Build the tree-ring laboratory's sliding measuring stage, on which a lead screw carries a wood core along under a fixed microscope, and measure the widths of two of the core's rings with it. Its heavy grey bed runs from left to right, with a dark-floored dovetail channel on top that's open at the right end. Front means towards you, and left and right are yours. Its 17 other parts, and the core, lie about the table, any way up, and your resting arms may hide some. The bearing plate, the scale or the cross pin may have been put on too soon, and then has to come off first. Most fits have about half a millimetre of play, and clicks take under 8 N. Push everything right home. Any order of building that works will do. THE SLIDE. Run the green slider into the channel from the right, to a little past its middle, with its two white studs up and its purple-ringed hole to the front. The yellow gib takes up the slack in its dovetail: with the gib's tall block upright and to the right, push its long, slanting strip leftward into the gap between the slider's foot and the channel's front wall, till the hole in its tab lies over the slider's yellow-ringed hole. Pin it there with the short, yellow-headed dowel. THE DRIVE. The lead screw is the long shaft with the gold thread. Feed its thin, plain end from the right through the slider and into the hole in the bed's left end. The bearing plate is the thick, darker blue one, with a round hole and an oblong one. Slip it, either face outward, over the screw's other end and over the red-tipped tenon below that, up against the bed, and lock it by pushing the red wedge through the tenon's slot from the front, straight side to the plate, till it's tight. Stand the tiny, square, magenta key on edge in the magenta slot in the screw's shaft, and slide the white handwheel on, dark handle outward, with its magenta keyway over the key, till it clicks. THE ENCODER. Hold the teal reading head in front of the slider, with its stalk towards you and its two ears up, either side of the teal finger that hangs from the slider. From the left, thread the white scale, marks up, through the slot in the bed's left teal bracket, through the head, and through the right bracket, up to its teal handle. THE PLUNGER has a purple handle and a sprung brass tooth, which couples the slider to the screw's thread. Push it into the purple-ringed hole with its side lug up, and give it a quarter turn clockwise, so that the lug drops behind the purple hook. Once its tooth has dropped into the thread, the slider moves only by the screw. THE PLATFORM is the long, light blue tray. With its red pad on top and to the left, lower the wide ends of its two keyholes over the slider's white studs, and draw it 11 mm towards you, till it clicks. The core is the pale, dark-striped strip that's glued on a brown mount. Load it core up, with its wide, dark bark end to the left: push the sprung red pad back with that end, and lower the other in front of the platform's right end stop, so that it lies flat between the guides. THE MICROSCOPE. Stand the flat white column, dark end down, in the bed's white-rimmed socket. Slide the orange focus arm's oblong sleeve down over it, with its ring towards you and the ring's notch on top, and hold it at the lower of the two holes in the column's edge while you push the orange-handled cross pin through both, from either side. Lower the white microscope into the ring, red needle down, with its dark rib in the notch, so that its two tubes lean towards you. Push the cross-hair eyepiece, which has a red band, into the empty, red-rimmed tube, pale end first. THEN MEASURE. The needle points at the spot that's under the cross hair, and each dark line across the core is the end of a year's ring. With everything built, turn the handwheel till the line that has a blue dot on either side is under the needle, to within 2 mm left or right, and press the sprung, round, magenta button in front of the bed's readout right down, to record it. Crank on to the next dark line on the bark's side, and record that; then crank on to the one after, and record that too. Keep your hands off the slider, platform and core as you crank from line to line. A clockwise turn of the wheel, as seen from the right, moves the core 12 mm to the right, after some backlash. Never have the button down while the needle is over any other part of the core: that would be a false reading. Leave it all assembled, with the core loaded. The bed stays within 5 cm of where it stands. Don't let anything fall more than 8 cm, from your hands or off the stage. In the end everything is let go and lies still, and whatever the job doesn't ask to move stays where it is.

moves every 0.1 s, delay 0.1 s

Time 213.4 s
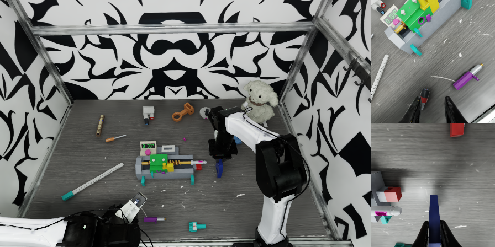C550 R534696364499600496600501504014 L454691314519572566576532444028

R481514516503501499490 L471507512474506513500
R482514514503502499490 L473501510473512505500
R483514514503502499490 L475497509474517499500
R488510512503502499490 L487497501481518496500
R494507509503502499490 L493491499488522491500
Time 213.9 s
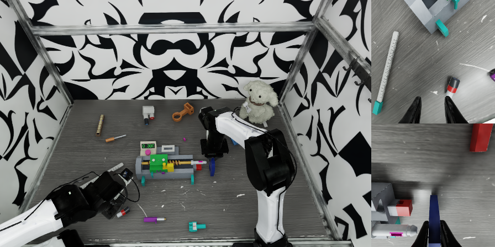C550 R527700369500600497600500506014 L437690325506589546580523444028

R498503506502503499490 L495485501493524487500
R499503505502503498490 L490482506496519486500
R499503504502503498490 L493475509503519484500
R500503503501502498490 L497473509507522483500
R500503502 L499477507507519485500
